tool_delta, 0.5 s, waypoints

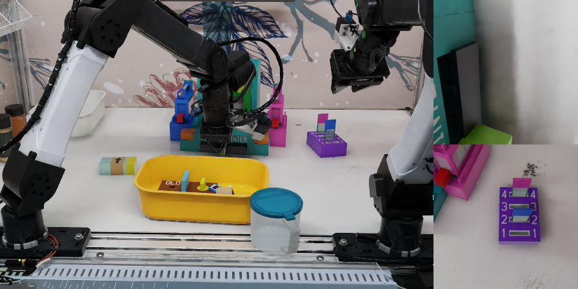R 264 276 1002, -12 74 66, 98 0 19, 43. L 6 435 1067, 6 91 40, -11 41 -91, 0. Camera 467, 0 37 93, 100 0 0

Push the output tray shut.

R500500500500500500499 L497518486497499500534
